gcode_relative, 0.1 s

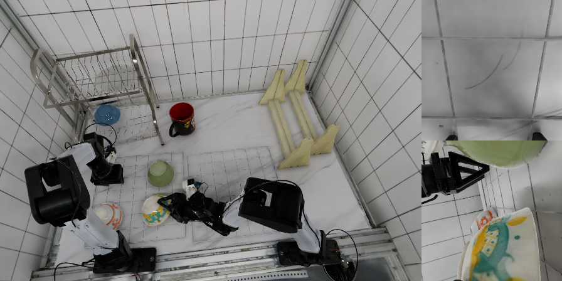R 166 179 59, 28 92 -28, -21 -23 -95, 46. L 282 396 14, -2 2 -100, 6 -100 -2, 52. Camera -100 0 864, 55 0 -83, -4 -100 -3

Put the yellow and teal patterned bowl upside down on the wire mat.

T1 G91 G1 X-0.4 Y-1.0 Z-0.5 A-1.9 B0.0 C0.2 S62.2
T2 G91 G1 X0.0 Y0.0 Z0.0 A0.0 B0.0 C0.0 S11.9
